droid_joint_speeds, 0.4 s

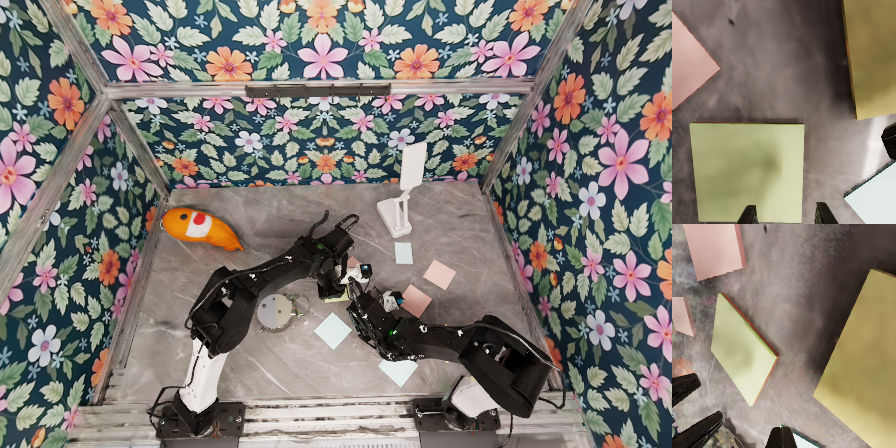R joints 49 86 28 10 13 102, 256 -72 44, 60 34 -72, -60 -39 -69, 0. L joints -43 122 94 -50 11 39, 310 -26 55, 2 -26 -97, -99 -11 0, 30. Camera -111 -15 988, 57 -1 -82, -2 -100 0

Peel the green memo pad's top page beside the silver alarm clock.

[0.00, 0.00, 0.00, 0.00, 0.00, 0.00, 1.00, -0.01, 0.01, -0.10, 0.12, -0.01, -0.01, 0.68]
